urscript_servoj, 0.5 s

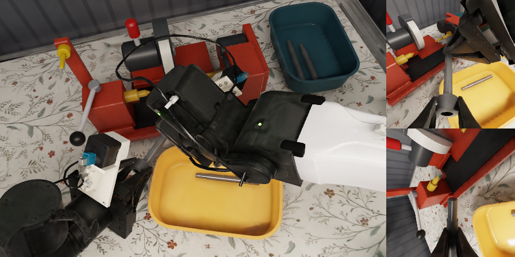R joints 48 91 70 -25 16 92, 321 -5 178, 63 32 -70, -50 -53 -69, 12. L joints -41 58 31 2 2 1, 254 69 179, 64 -63 -44, -70 -71 0, 28. Camera 61 -12 625, 48 -4 -88, -22 -97 -8
servoj([0.8425, 1.5905, 1.2151, -0.4370, 0.2846, 1.5971]) # right
rq_move(221) # right
servoj([-0.7230, 1.0186, 0.5382, 0.0328, 0.0417, 0.0195]) # left
rq_move(177) # left

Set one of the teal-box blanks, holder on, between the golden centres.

servoj([0.8365, 1.5865, 1.2097, -0.4299, 0.2679, 1.5916]) # right
rq_move(255) # right
servoj([-0.7186, 1.0198, 0.4319, 0.2517, 0.0479, 0.0154]) # left
rq_move(213) # left
